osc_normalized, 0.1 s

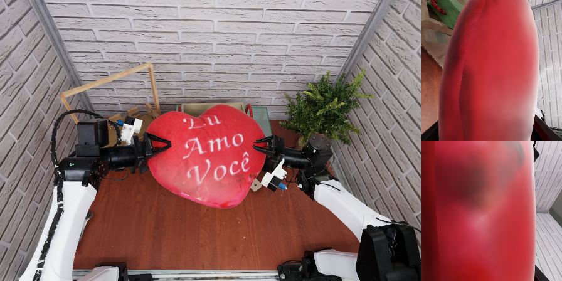R 294 -112 308, 24 97 3, -4 -2 100, 62. L 274 145 346, 36 -88 -32, -13 -39 91, 81. Camera -129 61 883, 63 -7 -77, -7 -100 4

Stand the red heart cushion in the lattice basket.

[0.000, 0.000, 0.000, 0.000, 0.000, 0.000, 0.51, 0.000, 0.000, 0.000, -0.002, 0.004, 0.002, -0.70]
